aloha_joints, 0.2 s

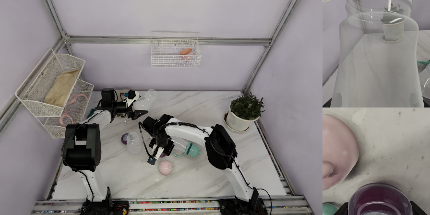R joints 53 130 109 -67 0 -98, 262 54 40, 0 0 -100, 47 88 0, 67. L joints -1 105 69 5 71 39, 428 143 215, 26 -95 -17, -96 -23 -17, 78. Camera -143 82 870, 65 -3 -76, -2 -100 2
[-0.009, 1.824, 1.199, 0.086, 1.247, 0.683, 0.84, 0.926, 2.277, 1.894, -1.176, 0.001, -1.711, 0.72]

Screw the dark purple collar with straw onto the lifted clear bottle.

[-0.098, 1.909, 1.242, 0.210, 1.257, 0.615, 0.40, 0.925, 2.159, 1.866, -1.279, 0.002, -1.711, 0.29]
